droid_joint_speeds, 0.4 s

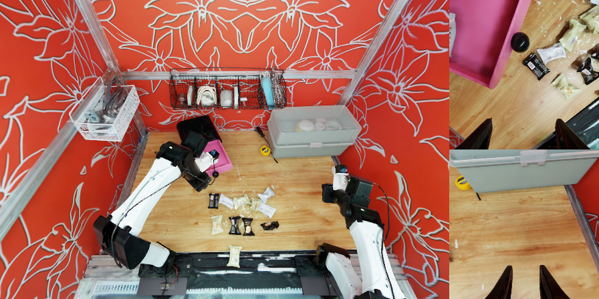R joints -17 45 35 -30 -9 -8, 265 -360 161, 76 -8 -64, -10 -100 0, 31. L joints -27 83 89 -80 0 20, 259 172 229, 24 -13 -96, -71 -69 -8, 65. Camera -122 69 874, 64 0 -77, 0 -100 -1

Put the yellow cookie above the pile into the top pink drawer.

[0.00, 0.00, 0.00, 0.00, 0.00, 0.00, 0.67, -1.19, -0.21, -0.60, 0.13, -0.23, -1.87, 0.29]
